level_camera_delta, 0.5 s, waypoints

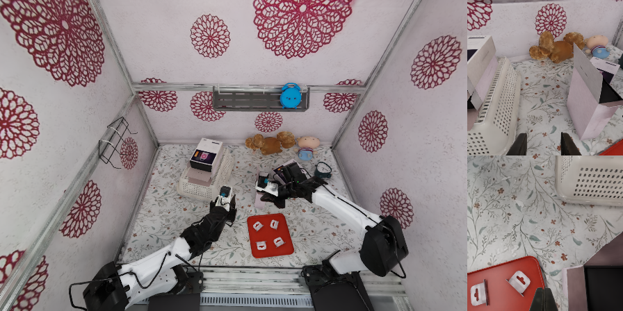R 130 762 398, -69 72 11, 17 2 99, 0. L -16 709 382, 32 27 91, 94 1 -34, 30. Camera 937, 0 76 65, 100 0 0

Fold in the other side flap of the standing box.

R500497512500500500500 L500500500500500500501
